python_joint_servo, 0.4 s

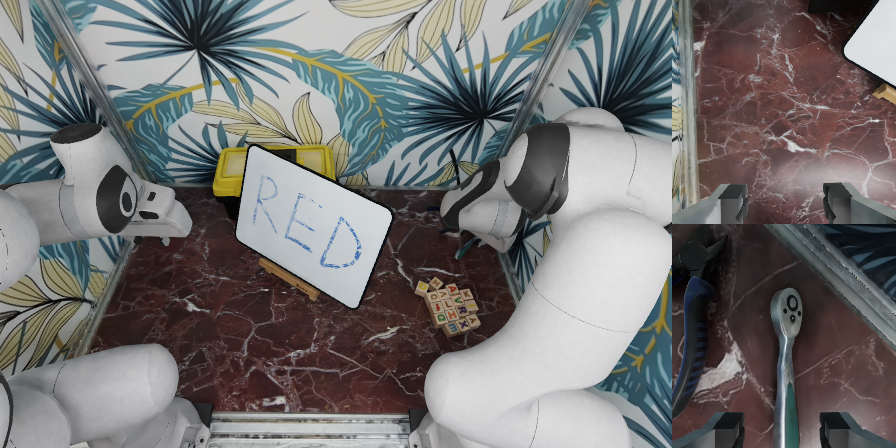R joints -16 27 1 -131 -1 159 75, 513 -441 57, 2 0 -100, -70 -71 -1, 41. L joints 17 -33 -10 -163 -6 131 59, 329 354 263, 0 0 -100, 0 -100 0, 44. Camera -102 -45 882, 62 0 -79, 2 -100 2
right.servo_j([-0.279, 0.480, 0.014, -2.282, -0.024, 2.781, 1.316])
right.gripper.move(0.041)
left.servo_j([0.301, -0.574, -0.166, -2.851, -0.113, 2.284, 1.022])
left.gripper.move(0.044)

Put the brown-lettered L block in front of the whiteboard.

right.servo_j([-0.332, 0.190, 0.100, -2.519, -0.045, 2.705, 1.025])
right.gripper.move(0.043)
left.gripper.move(0.043)
